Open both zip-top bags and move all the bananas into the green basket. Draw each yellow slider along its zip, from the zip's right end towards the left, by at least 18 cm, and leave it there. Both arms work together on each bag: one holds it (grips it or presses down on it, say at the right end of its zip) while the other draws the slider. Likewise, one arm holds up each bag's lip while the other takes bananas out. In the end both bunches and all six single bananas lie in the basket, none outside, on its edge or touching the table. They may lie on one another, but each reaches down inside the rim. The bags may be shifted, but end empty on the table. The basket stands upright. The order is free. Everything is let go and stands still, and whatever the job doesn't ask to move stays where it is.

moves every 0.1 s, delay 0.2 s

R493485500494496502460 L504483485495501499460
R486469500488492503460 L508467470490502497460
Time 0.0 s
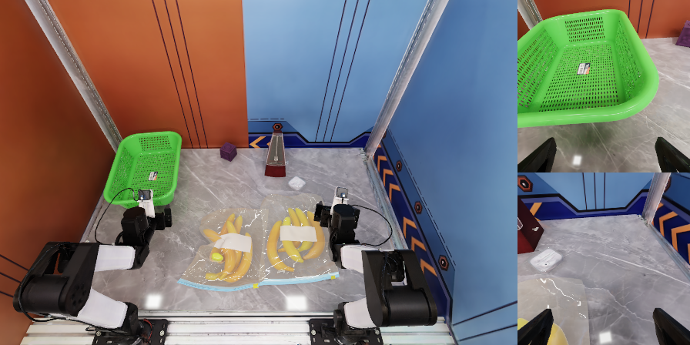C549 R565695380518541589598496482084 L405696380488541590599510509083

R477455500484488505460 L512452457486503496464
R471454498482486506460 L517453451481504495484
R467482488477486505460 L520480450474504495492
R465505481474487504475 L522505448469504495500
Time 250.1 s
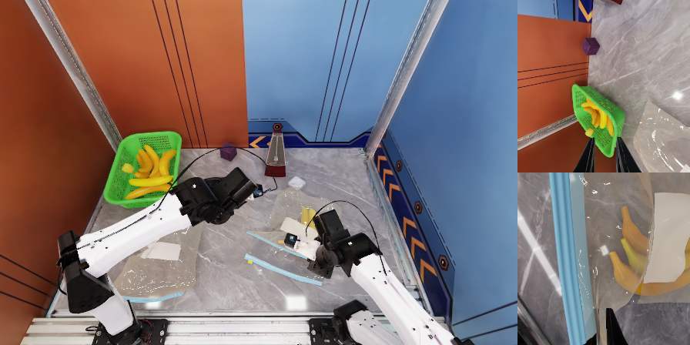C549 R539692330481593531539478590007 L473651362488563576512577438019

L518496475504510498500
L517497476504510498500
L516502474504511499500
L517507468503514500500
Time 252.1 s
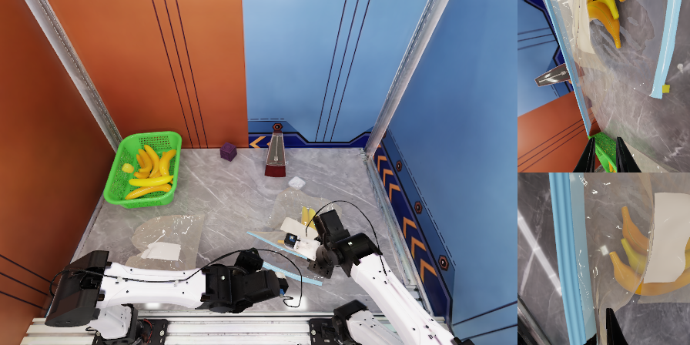C549 R539692329481593531539478590008 L497685330520555581464581454019

L521525510505501494500
L521523513504500491500
L523520518504499488500
L525524522503498487500
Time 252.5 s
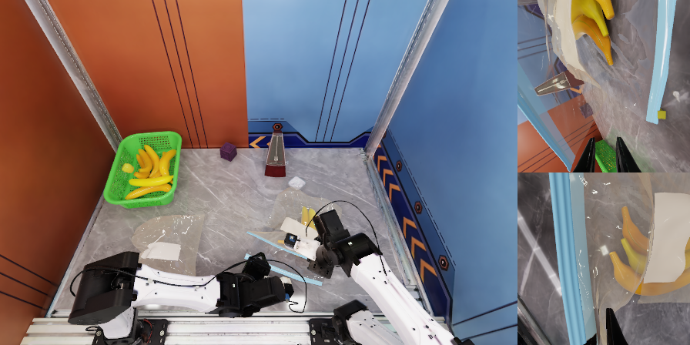C549 R539692329481593531539478590008 L503695332523551583464583458019

L519522520503498489500
L517517518501499489500
L517511516501499488500
L517510516500499488500
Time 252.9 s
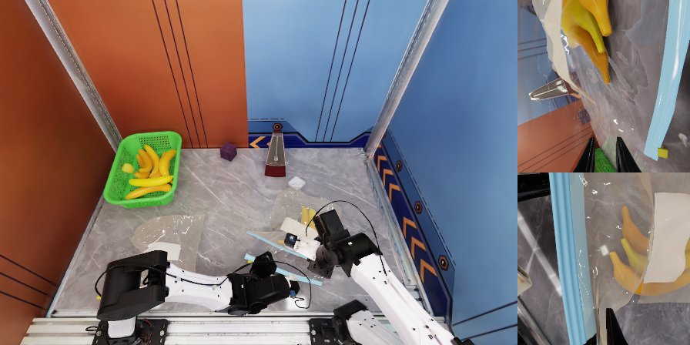C549 R539692329481593531539478590008 L508703337524548584471587459019

L516510514499500489500
L516507512498501490500
L515503510498501490500
L515502509499501491500
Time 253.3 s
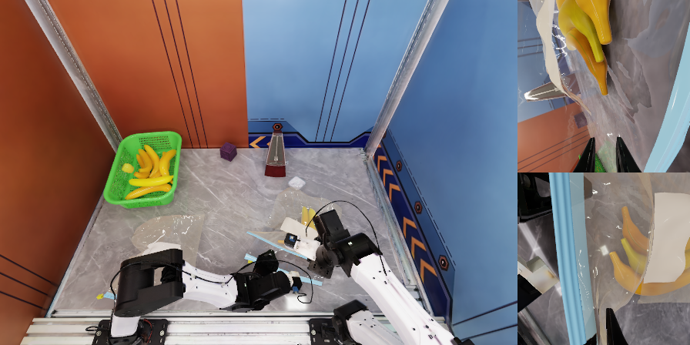C549 R539692329481593531539478590008 L510708340525547585476588459019

L515502509499501492500
L515502509499501492500
L514501509499501492500
L513500508499501492500
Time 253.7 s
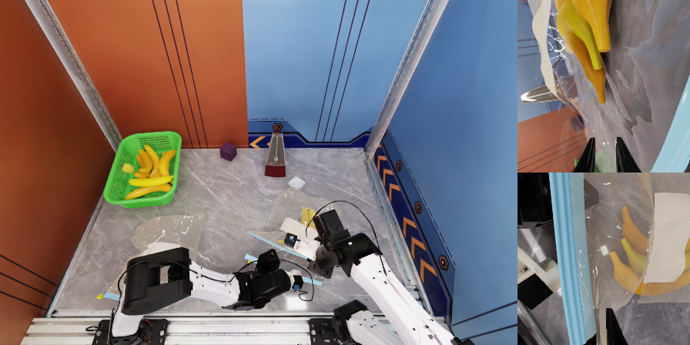C549 R539692329481593531539478590008 L511710342526546585478588459019

L512498506499501493500
L510497505499501494500
L509496505499501494500
L509496505499500495500
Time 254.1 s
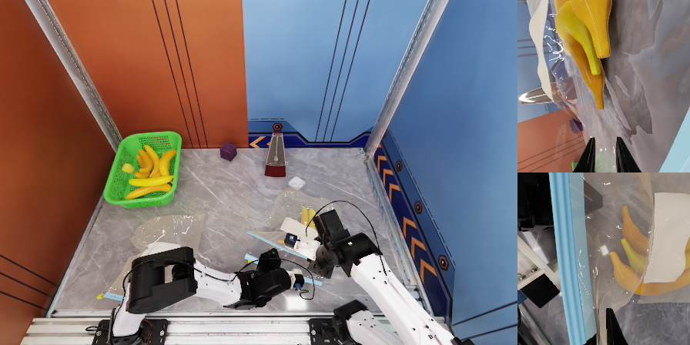C549 R539692329481593531539478590008 L512710342528546585480589459019

L508496505499500495500
L507497504499500496500
L504499502499500497500
hold
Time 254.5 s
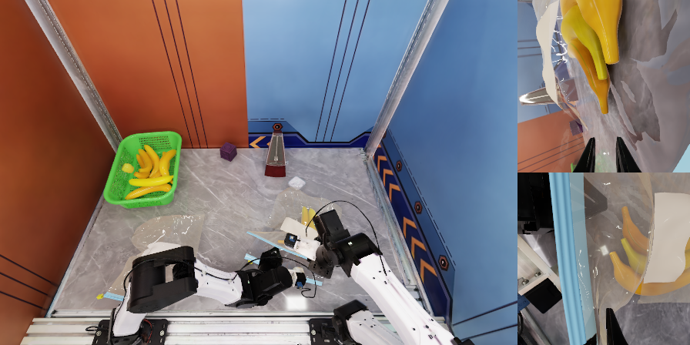C549 R539692329481593531539478590008 L514709344529545584482589458019

hold
hold
hold
hold
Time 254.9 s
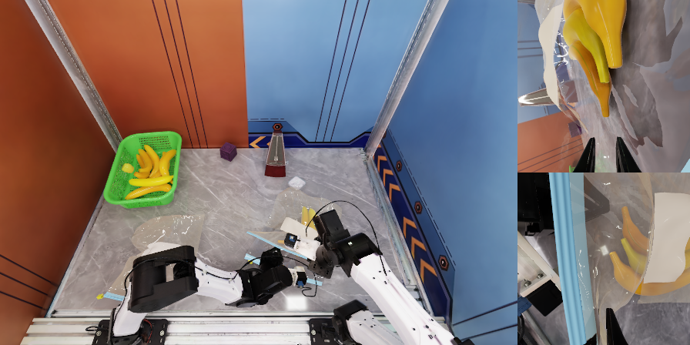C549 R539692329481593531539478590008 L515710344530545584483589458019

hold
hold
L502504510501501500500
L505508518502502500500
L505507518502502500500
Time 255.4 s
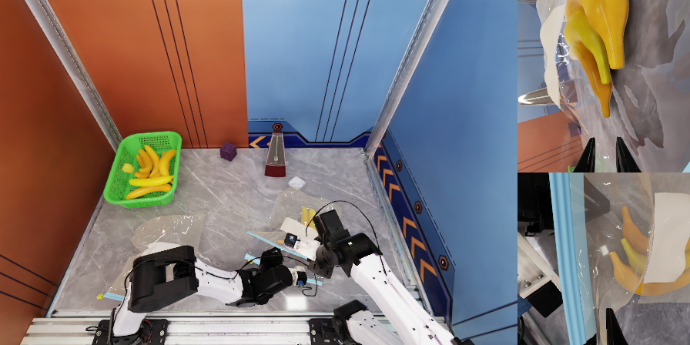C549 R539692329481593531539478590008 L515710345530545584485589458019

L506506516502503501500
L509503512502503500500
L511501511502503500500
L509503510
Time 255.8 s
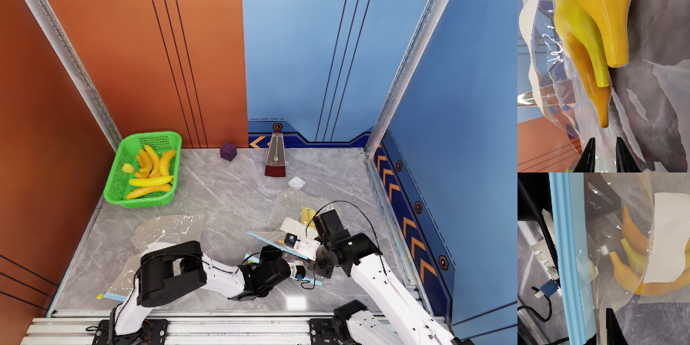C549 R539692329481593531539478590008 L516713351530544585485590459019

L506503509
L505503507
L505503507
L504502504
